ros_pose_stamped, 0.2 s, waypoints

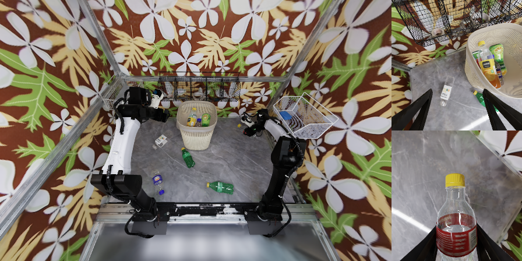R 515 -341 83, 40 13 -91, 58 -81 13, 57. L 444 255 343, 70 -27 -67, -37 -93 -2, 92. Camera -48 64 797, 63 0 -78, 0 -100 0
right_pose: {position: {x: 0.5148, y: -0.3413, z: 0.0835}, orientation: {x: -0.926, y: -0.311, z: -0.214, w: 0.000}}
right_gripper: {position: 0.0566}
left_pose: {position: {x: 0.4444, y: 0.2549, z: 0.3431}, orientation: {x: 0.895, y: -0.178, z: 0.403, w: 0.069}}
left_gripper: {position: 0.0915}

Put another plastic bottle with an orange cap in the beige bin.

right_pose: {position: {x: 0.5085, y: -0.3234, z: 0.1463}, orientation: {x: -0.926, y: -0.297, z: -0.235, w: 0.002}}
right_gripper: {position: 0.0159}
left_pose: {position: {x: 0.4370, y: 0.2693, z: 0.3126}, orientation: {x: 0.899, y: -0.205, z: 0.378, w: 0.080}}
left_gripper: {position: 0.0920}
